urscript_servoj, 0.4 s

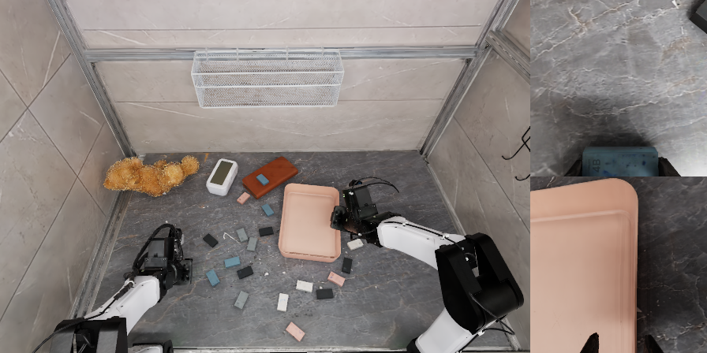R joints 21 96 53 -8 6 29, 403 -175 70, 62 12 -78, -11 -97 -23, 29. L joints 2 69 22 -12 1 3, 264 306 17, 50 -1 -87, -2 -100 0, 43. Camera -122 55 885, 65 0 -76, -1 -100 -1
servoj([0.3625, 1.6795, 0.9262, -0.1415, 0.1125, 0.5093]) # right
rq_move(174) # right
servoj([0.0393, 1.2125, 0.3842, -0.2158, 0.0129, 0.0452]) # left
rq_move(135) # left

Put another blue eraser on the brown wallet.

servoj([0.3778, 1.6015, 0.9908, -0.3642, 0.1288, 0.5263]) # right
rq_move(131) # right
servoj([-0.0058, 1.1820, 0.5194, -0.3534, 0.0157, 0.0478]) # left
rq_move(170) # left
